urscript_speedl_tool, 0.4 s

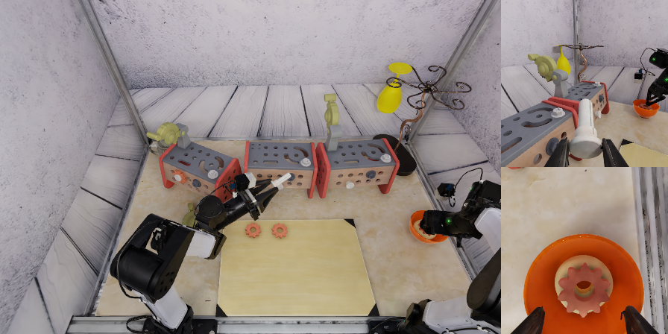R 549 762 400, 5 91 40, 99 0 -14, 66. L 44 619 451, 86 -19 48, 49 2 -87, 26. Camera 848, -2 76 65, 100 2 0

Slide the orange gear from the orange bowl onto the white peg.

speedl(in_tool([-0.004, -0.002, 0.036, -0.01, 0.02, 0.01]), a=5) # right
rq_move(77) # right
speedl(in_tool([0.000, 0.000, 0.000, 0.00, 0.00, 0.00]), a=5) # left
rq_move(230) # left
